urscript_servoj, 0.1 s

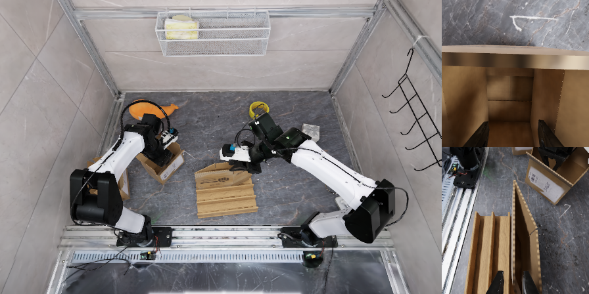R joints 40 79 69 -50 -34 -48, 194 -21 218, -4 69 -72, 99 11 5, 20. L joints -8 86 60 -56 4 27, 283 255 99, 14 -9 -99, -57 -82 0, 48. Camera -150 13 922, 51 1 -86, 0 -100 -1
servoj([0.6944, 1.3826, 1.2118, -0.8787, -0.5913, -0.8464]) # right
rq_move(201) # right
servoj([-0.1390, 1.4925, 1.0531, -0.9847, 0.0665, 0.4674]) # left
rq_move(125) # left

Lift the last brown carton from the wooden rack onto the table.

servoj([0.6949, 1.3826, 1.2118, -0.8787, -0.5899, -0.8464]) # right
rq_move(205) # right
servoj([-0.1304, 1.4615, 1.1503, -1.1293, 0.0721, 0.4749]) # left
rq_move(134) # left
